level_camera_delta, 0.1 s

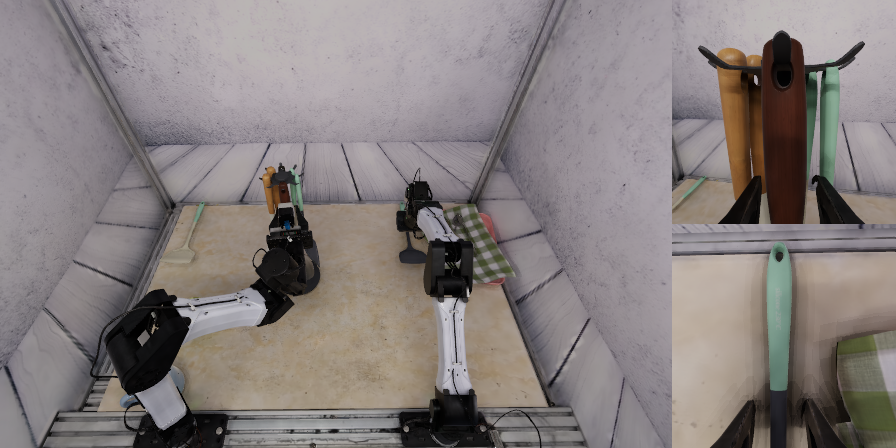R 251 871 778, 0 84 54, 100 1 0, 30. L -118 570 550, -14 -21 97, 99 1 14, 37. Camera 891, 0 74 67, 100 0 0

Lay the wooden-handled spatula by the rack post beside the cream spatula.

R500500500500500500501 L499501501500499499501
